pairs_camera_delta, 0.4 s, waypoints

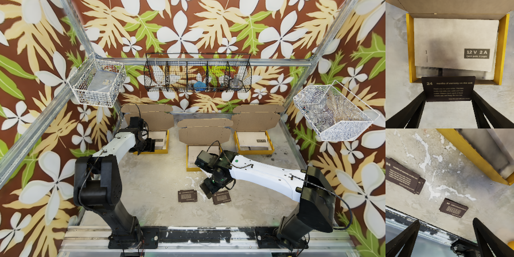R 101 266 697, -2 62 78, 81 -45 37, 92. L -261 109 840, -4 33 94, 100 -2 5, 80. Camera 802, 0 -63 -77

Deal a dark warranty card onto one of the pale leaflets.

R: position x=-43 y=+4 z=+9 rotation rx=+2.4 ry=+7.2 rz=+9.1 grip=+1 | L: position x=-18 y=-45 z=+39 rotation rx=+5.9 ry=+1.7 rz=+0.2 grip=-10
